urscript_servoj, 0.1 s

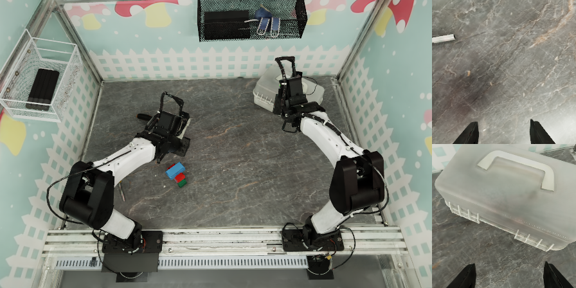R joints 14 93 73 -26 19 19, 443 -247 188, 71 -16 -68, -22 -98 0, 59. L joints -26 88 54 -24 0 0, 340 147 87, 48 -21 -85, -42 -91 -1, 44. Camera -165 4 948, 50 1 -86, -1 -100 -2
servoj([0.2456, 1.6203, 1.2726, -0.4531, 0.3349, 0.3363]) # right
rq_move(92) # right
servoj([-0.4451, 1.5391, 0.9451, -0.4155, -0.0021, 0.0034]) # left
rq_move(134) # left

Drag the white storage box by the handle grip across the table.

servoj([0.1849, 1.7355, 1.4369, -0.6152, 0.3116, 0.3750]) # right
rq_move(88) # right
servoj([-0.4124, 1.5083, 0.8838, -0.2113, 0.1085, 0.1211]) # left
rq_move(149) # left
